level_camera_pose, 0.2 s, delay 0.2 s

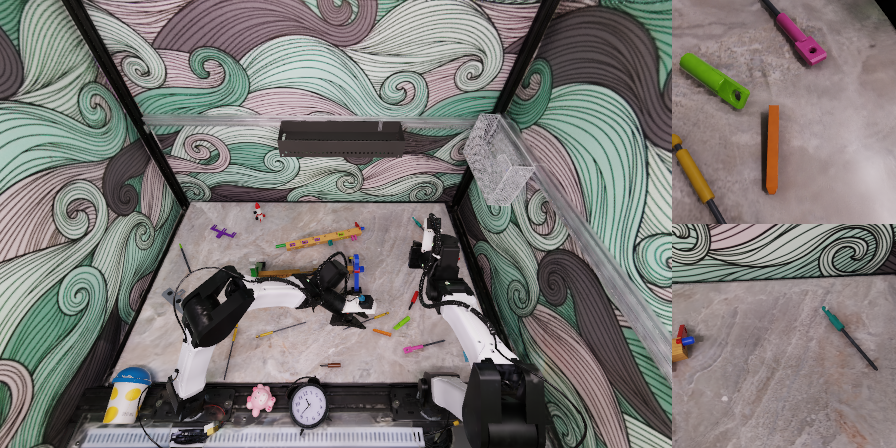R 255 690 516, 0 44 90, 100 3 -1, 30. L 87 836 340, 76 60 -24, -30 0 -95, 32. Camera 896, 1 76 65, 100 -1 0
R564672379500544590600503499030 L522709335576560476470500405032

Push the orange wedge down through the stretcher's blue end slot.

R564672379500544590600503499031 L528714335577560476470500405031
